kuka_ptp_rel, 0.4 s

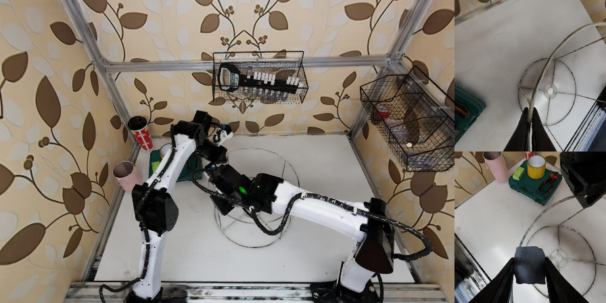R joints 57 99 90 -43 13 16, 276 59 222, 51 39 -77, 61 -79 0, 44. L joints -24 133 138 -74 25 15, 449 34 194, 14 -51 -85, -71 -64 27, 4. Camera -107 42 879, 66 -3 -75, -9 -100 -4

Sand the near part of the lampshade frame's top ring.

R: PTP_REL {A1 -0.01, A2 0.07, A3 -0.49, A4 -0.68, A5 -0.77, A6 -0.95}
R: GRIP(0.0)
L: PTP_REL {A1 -0.30, A2 -0.91, A3 -1.52, A4 0.81, A5 -0.13, A6 -0.28}
L: GRIP(0.0)
